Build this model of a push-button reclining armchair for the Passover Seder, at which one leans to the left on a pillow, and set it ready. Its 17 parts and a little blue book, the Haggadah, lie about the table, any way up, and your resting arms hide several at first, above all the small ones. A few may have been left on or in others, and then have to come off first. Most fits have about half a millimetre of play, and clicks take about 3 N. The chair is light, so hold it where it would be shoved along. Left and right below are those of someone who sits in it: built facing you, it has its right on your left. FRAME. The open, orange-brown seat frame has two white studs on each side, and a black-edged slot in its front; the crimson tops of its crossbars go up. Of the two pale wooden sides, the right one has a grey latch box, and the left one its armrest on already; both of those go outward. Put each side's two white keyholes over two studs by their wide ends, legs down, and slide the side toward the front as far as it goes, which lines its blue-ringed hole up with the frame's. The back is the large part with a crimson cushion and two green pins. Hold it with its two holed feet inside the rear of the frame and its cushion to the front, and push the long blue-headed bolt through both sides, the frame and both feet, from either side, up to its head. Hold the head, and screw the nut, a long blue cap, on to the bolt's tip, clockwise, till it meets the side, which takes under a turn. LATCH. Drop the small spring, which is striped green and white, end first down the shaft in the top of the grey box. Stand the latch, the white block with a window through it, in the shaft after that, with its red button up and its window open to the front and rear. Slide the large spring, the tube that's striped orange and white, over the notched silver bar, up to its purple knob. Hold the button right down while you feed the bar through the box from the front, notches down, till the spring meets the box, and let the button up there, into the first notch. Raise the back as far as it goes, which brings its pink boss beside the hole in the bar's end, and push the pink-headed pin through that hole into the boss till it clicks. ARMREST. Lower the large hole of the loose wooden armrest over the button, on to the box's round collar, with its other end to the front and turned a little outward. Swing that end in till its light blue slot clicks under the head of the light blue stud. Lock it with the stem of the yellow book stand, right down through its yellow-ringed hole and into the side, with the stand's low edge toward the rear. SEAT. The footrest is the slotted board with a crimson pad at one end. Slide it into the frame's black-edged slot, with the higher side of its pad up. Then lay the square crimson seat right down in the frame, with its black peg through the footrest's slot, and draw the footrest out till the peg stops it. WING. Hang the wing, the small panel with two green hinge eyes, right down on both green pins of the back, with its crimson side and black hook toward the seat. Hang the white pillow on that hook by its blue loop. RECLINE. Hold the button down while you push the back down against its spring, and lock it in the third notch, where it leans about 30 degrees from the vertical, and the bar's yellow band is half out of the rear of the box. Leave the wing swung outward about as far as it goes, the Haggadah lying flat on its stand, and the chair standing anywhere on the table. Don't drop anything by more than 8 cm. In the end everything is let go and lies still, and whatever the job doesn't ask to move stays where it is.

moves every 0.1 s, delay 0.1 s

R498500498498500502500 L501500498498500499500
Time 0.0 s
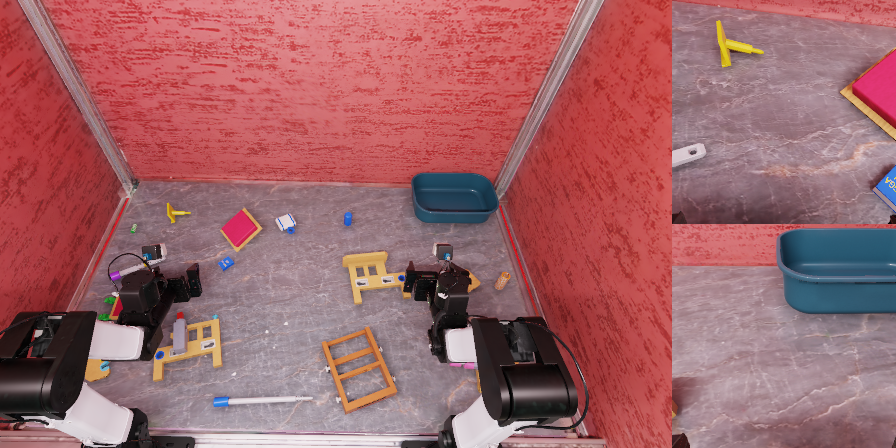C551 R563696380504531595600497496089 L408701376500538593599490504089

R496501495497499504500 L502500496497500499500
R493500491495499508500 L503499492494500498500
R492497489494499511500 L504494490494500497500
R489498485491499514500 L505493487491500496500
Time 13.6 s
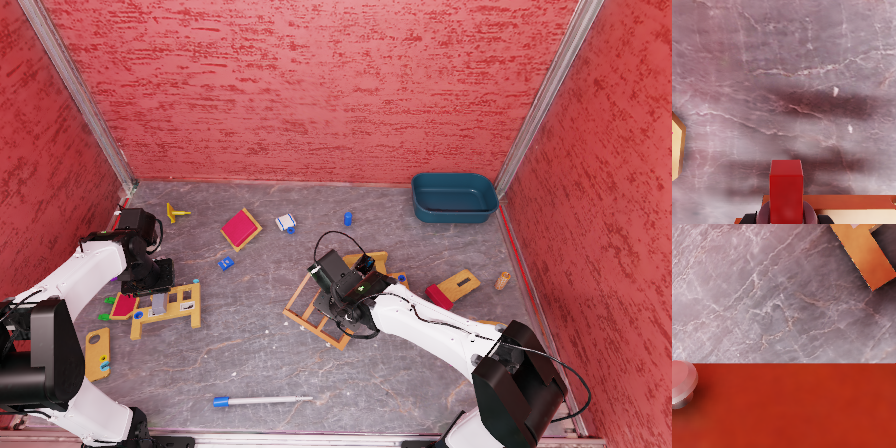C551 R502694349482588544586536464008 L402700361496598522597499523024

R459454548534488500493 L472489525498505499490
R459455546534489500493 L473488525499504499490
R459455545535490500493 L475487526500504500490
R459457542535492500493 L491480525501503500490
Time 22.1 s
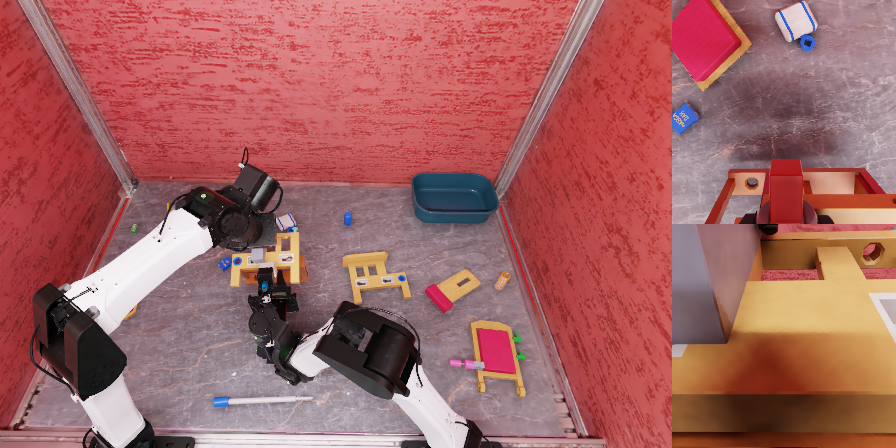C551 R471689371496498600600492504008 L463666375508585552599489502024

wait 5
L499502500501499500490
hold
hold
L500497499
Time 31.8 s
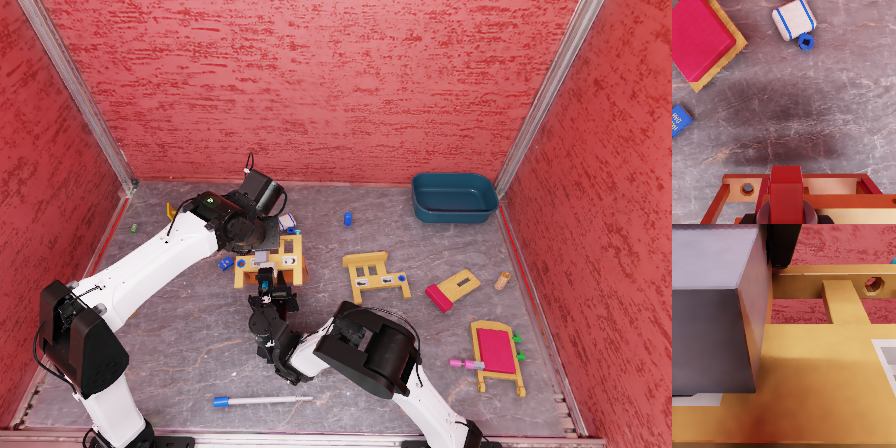C551 R471689371496498600600492503008 L464670376508585552599490502024

R492497497500496501493 L513502501
R493497497500497501493 L512502501
R493497497500497501493 L512502501
R493497497500497501493 L512502501
R493497498500497501493 L512502501
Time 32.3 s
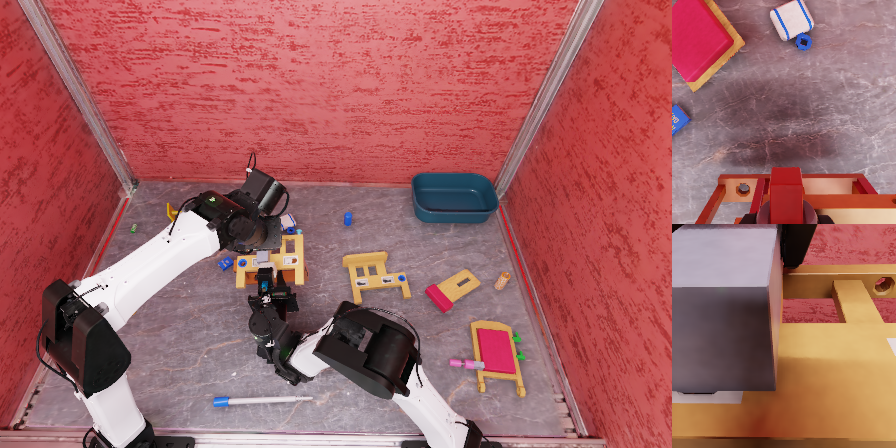C551 R471689371496498600600492504008 L465670376508585552599490502024

R494497498 L511502502
R495497498 L509502501
R495497498 L509501501
R495496498 L508501501501501497490
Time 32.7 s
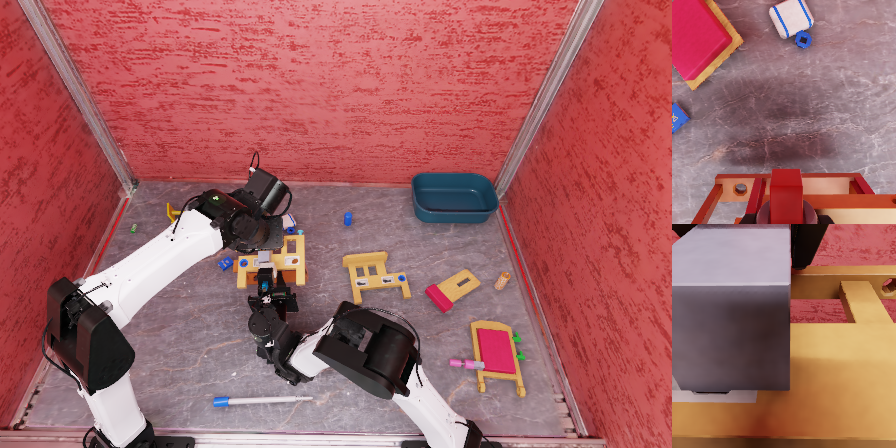C551 R471690371496499600600493504008 L466670376507586551600491503024

R495496498 L508501501501501497490
R495496499 L508501501501501497490
R495496499 L508501501501501497490
R495497499 L508501501501501497490
R495496499 L508501501501501497490
R496497499 L508500501501501497490
R496497499 L508501501501501497490
R496497499 L508501501501501497490
R496497499 L508501501501501497490
R496497499 L508501501501501497490
R498497500501499500493 L505500501501500498490
R500498501501500500493 L502500502
R501499501 L500500501500500500490
R503500502500501500493 L498500501
R503500502 L499500501500500500518
R502500501 L499500501500500500518
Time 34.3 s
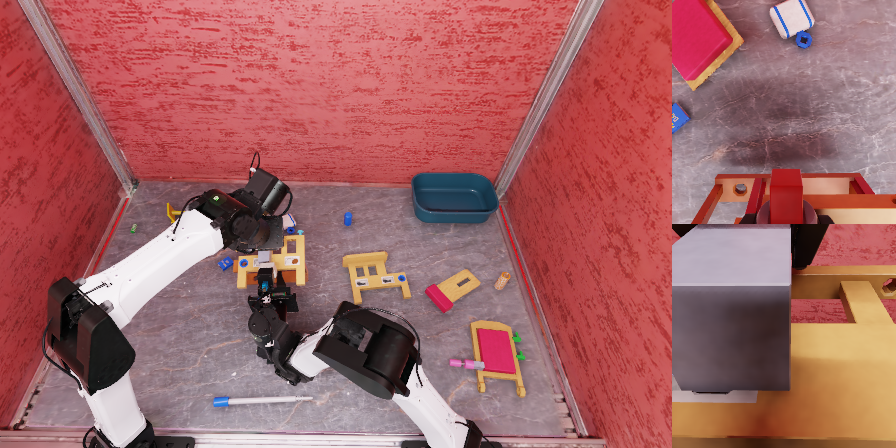C551 R471690371496499600600493504008 L466670376506586551600491503024

R503500502 L498500501500500500513
R507500503500504500493 L496498501
R507500503500504500493 L496498501
R506500503500503500493 L496498501
R507500503500504500493 L496498501
R508499504500504500493 L496498501
R508499504500504500493 L496498501
R508499504500504500493 L496498501
R508499503500504500493 L496498501
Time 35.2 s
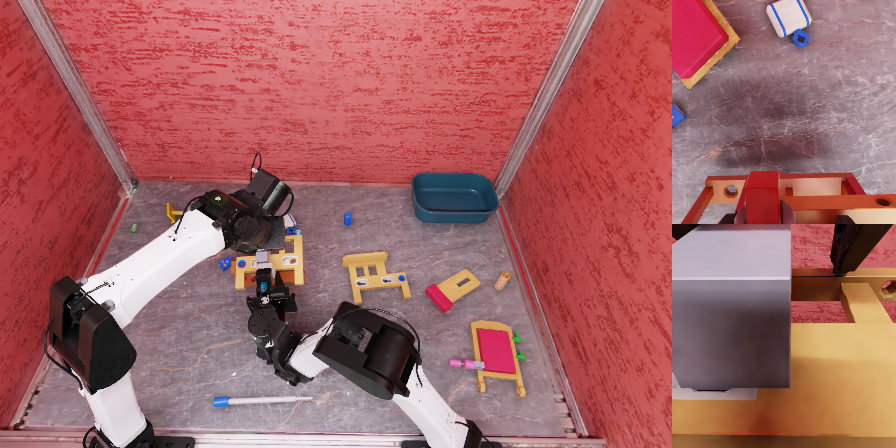C551 R469690371494499600600492506008 L466670376507586551599490503041

R508499503500504501493 L496498501
R507500503500504501493 L497498500
R507499503500504501493 L498498500
R507499503500504501493 L498498500
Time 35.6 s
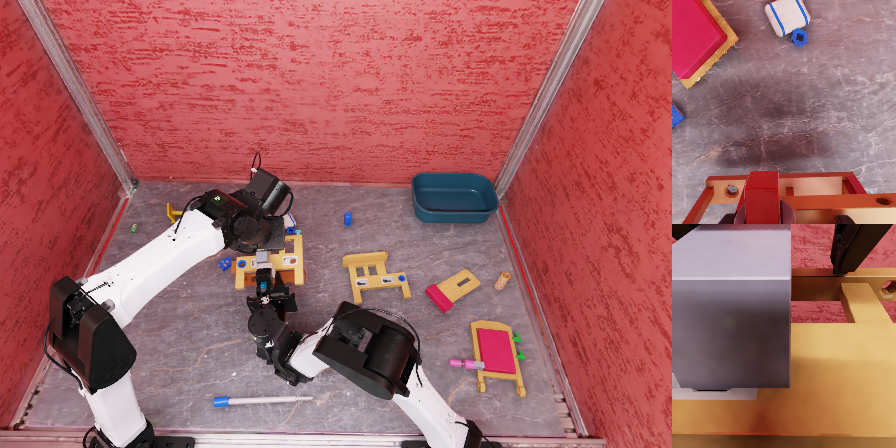C551 R470690371494499600600492506008 L466670376508586551599490502041

R507500503500503501493 L497498500
R506500503 L497499500
R506500502 L497499499
R506500502 L497499499
R505500502 L497499499
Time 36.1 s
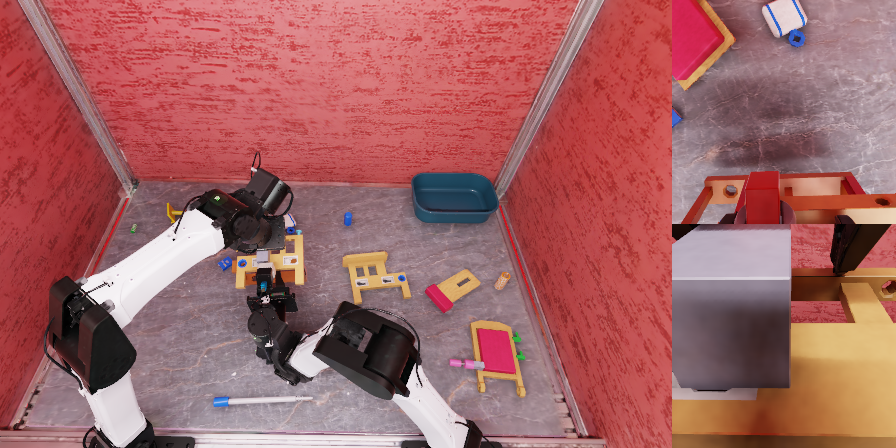C551 R470689371495499600600492505008 L467670376508586551599489502041

R505500502 L497500499
R504500501 L497500499
R503500501 L497500499
R502500500 L497500499
L497500499
L497500499
L497500499
L497500499
L498500499
L498500499
L498500498
L498500498
L500494493
R501501500 L501487489
R501502500 L500478482499500500500
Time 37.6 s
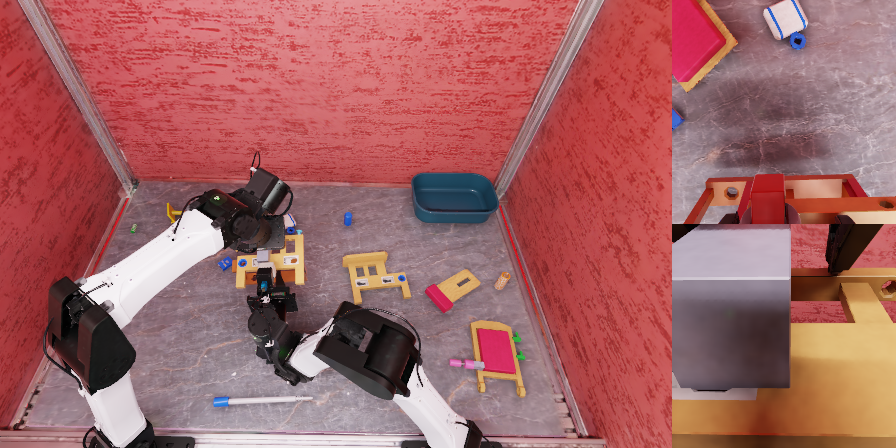C551 R470689371495498600600493505008 L467670376508585552599489502041

R501503500 L500470478498499498500
R501506500 L494473480495495493500
R500509500499500496493 L489479485492490489500
R500509499499497495493 L487490485487487486500
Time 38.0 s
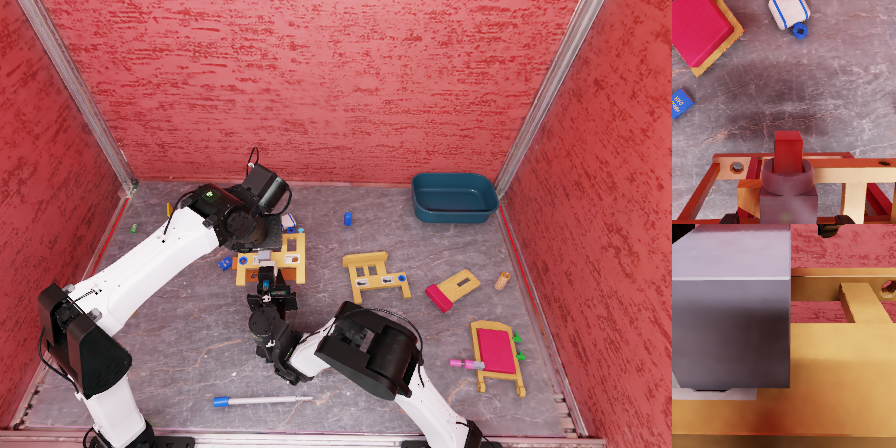C551 R470687371496497600600496504008 L466663371508587549599489504041

R500509498499495494493 L485497486484484484500
R500508496498490492493 L488499484483484483500
R498504496499487492493 L491500483483484482500
R497499496499482492493 L494500483482484482489
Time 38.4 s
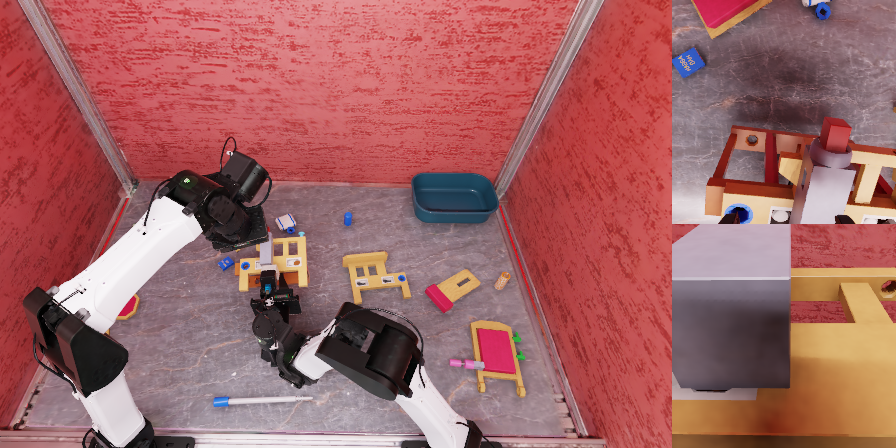C551 R472690369492499600599492508008 L459661368511591539595479522041

R496498495499479492493 L494499483482483482489
R495499493498476491493 L495498484482483482494
R493500491498473491493 L496501483482483483500
R490501490497471490493 L498502483481482483500
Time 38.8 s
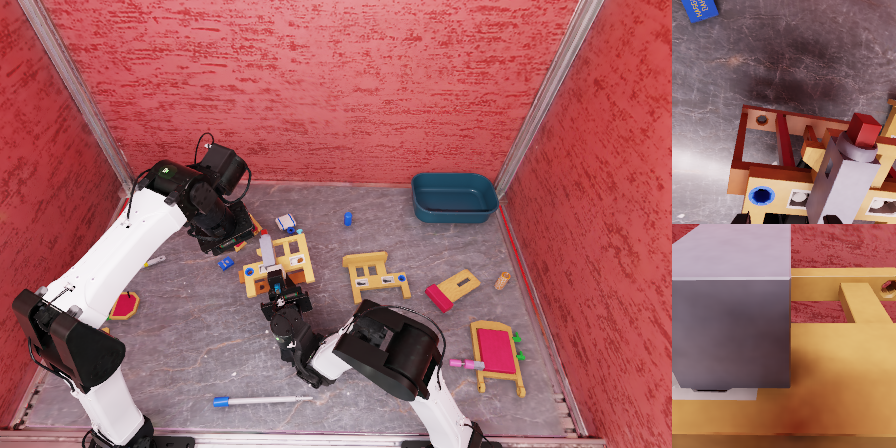C551 R474689368475503597596486525008 L455660364519594527586470542031

R489504489496470490493 L499503484481482483500
R489507486496469490493 L499502485482482482500
R490509483495468490493 L499502486482482482500
R491511480495467490493 L500502485481482483500
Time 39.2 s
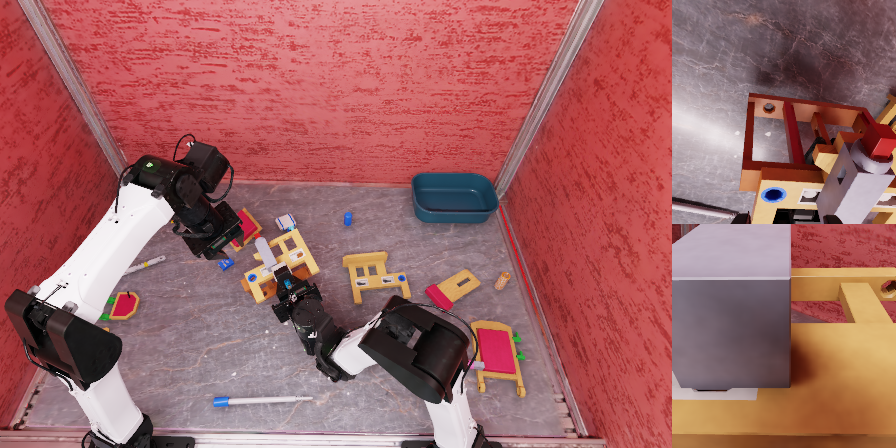C551 R474688367452509588586482548008 L452660361528595517572468562031

R491511479495467491493 L501503483481482483500
R492510477494467493493 L502503482480482483500
R493510474494467494493 L501503482480481483500
R495509473494467495493 L501499483481481483500
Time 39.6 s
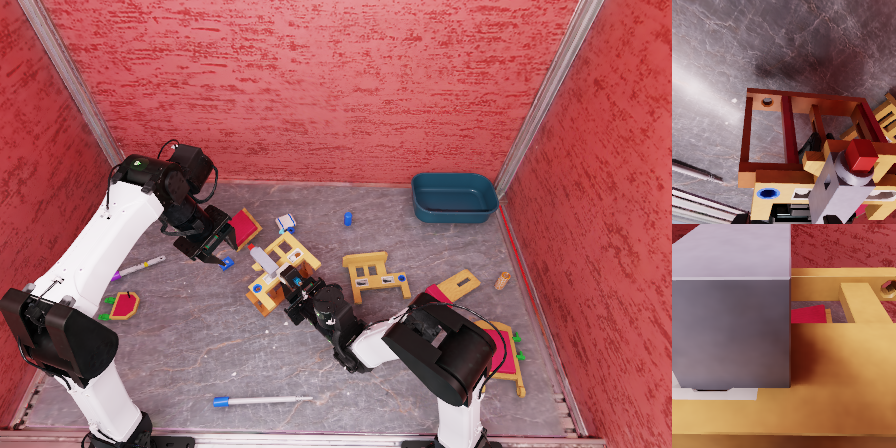C551 R474689364432517571569481570008 L450662358537593507554472579031

R495507473494467496493 L502497483482481483500
R496507474494468497493 L503495484484483483500
R496507474494470498493 L503495485484484484500
R496506476494473499493 L504494487486486486500
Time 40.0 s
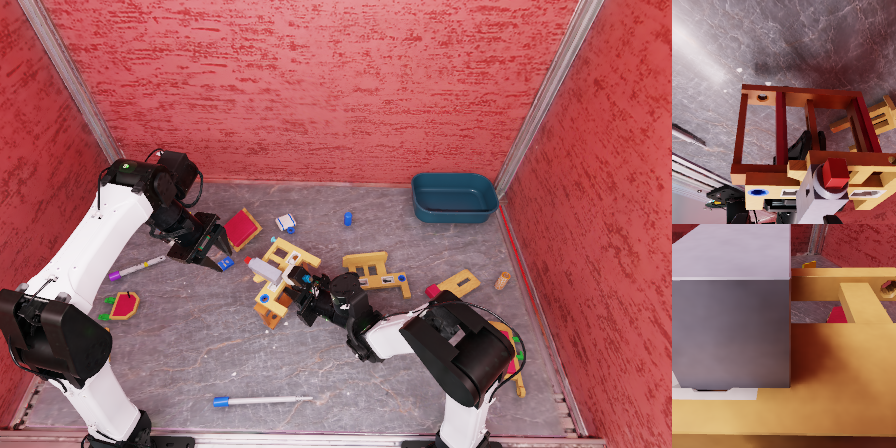C551 R475690359416522550548485586008 L448663355547588501536480591031

R495503479495476499493 L504494488487488487500
R494500484497481500493 L507497489490492490500
R493497488499485501493 L509498490493495492500
R494496491500488501493 L511500492495497493500
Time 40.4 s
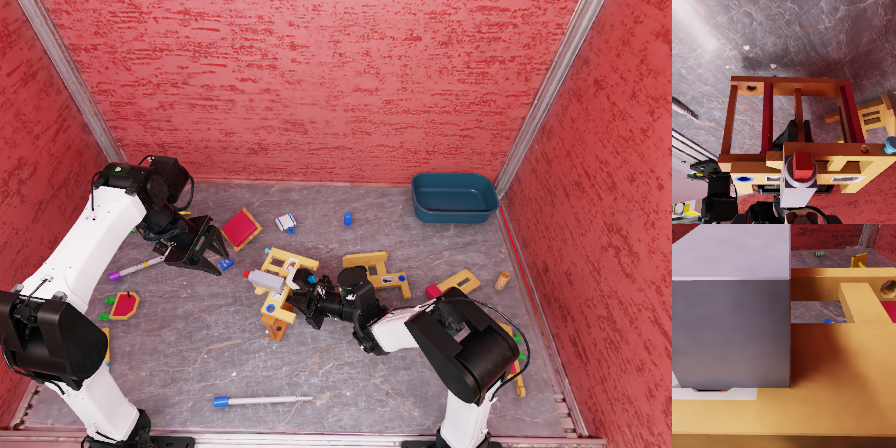C551 R475692355409525534532490594008 L448663354553585498525487596031

R495498493500490501493 L512500495497498494500
R496498496500492501493 L510498496498499495500
R496498497500494500493 L509496497498499495500
R495499498500495500493 L508495496498500495500
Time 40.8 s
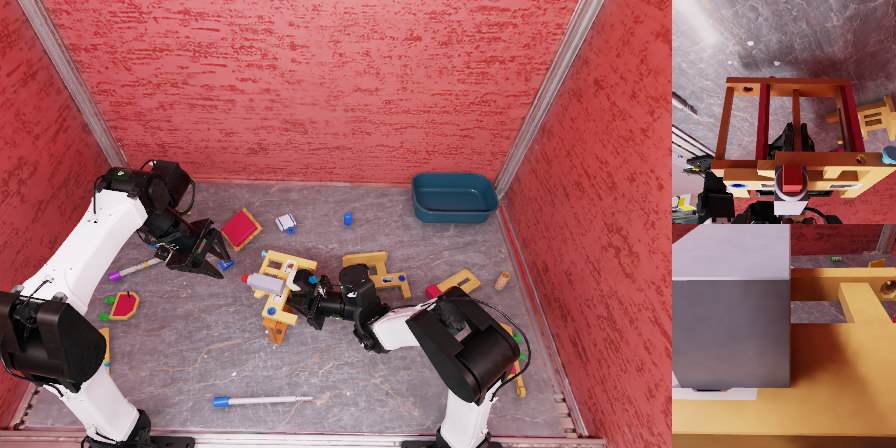C551 R475692353407524528527491596008 L449665353554584497522489597031

R495499498500495500493 L507495496498500495500
R496500499500496500493 L507496496498500495500
R498503499 L507496496498500495500
R500506499 L506496496499500496500
